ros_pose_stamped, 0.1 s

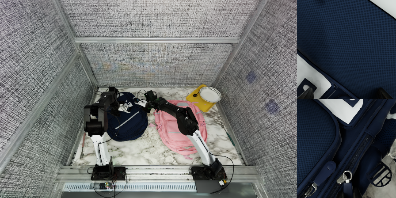R 482 109 32, 36 52 -78, 93 -30 23, 11. L 429 286 51, 16 -17 -97, -95 23 -19, 76. Camera -127 65 886, 64 0 -77, 0 -100 0
right_pose: {position: {x: 0.4824, y: 0.1095, z: 0.0320}, orientation: {x: -0.741, y: -0.584, z: -0.318, w: 0.098}}
right_gripper: {position: 0.0113}
left_pose: {position: {x: 0.4288, y: 0.2863, z: 0.0506}, orientation: {x: -0.610, y: 0.784, z: -0.117, w: 0.008}}
left_gripper: {position: 0.0761}

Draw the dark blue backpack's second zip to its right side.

right_pose: {position: {x: 0.4854, y: 0.1092, z: 0.0340}, orientation: {x: -0.743, y: -0.577, z: -0.324, w: 0.098}}
right_gripper: {position: 0.0000}
left_pose: {position: {x: 0.4266, y: 0.2863, z: 0.0459}, orientation: {x: -0.609, y: 0.785, z: -0.112, w: 0.001}}
left_gripper: {position: 0.0763}
